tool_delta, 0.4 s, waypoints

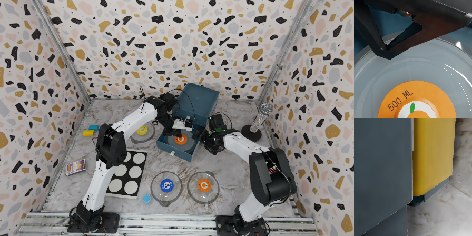R 122 785 496, -37 84 41, 77 52 -37, 94. L 14 747 509, 52 84 -12, -23 0 -97, 0. Camera 866, 0 77 64, 100 0 0

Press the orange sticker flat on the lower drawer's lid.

R497505502498498501501 L486502516497495498500
